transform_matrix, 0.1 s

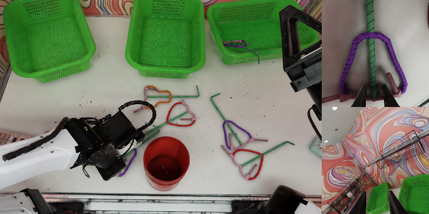R 220 -170 481, 89 40 23, 46 -68 -57, 33. L 141 132 15, 5 -8 -100, -81 -59 1, 22. Camera -16 15 690, 45 -3 -89, -1 -100 3
right matrix: 0.075 0.455 0.887 0.220 -0.609 -0.683 0.402 -0.170 0.789 -0.571 0.226 0.481; gripper: 0.033
left matrix: 0.586 -0.808 0.052 0.141 -0.804 -0.589 -0.080 0.132 0.095 0.005 -0.995 0.015; gripper: 0.022

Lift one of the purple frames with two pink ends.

right matrix: 0.076 0.456 0.887 0.220 -0.609 -0.683 0.403 -0.170 0.789 -0.571 0.226 0.481; gripper: 0.034
left matrix: 0.596 -0.801 0.054 0.143 -0.797 -0.599 -0.080 0.132 0.096 0.004 -0.995 0.013
